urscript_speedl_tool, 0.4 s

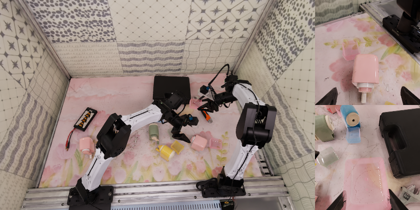R 233 766 505, -75 65 12, 18 2 98, 54. L 170 787 345, 75 54 -39, -45 -2 -89, 84. Camera 906, 0 84 55, 100 0 0

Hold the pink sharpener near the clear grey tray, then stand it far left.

speedl(in_tool([0.000, 0.000, 0.000, 0.00, 0.00, 0.00]), a=5) # right
rq_move(160) # right
speedl(in_tool([-0.020, -0.019, 0.083, -0.02, 0.02, 0.04]), a=5) # left
rq_move(27) # left
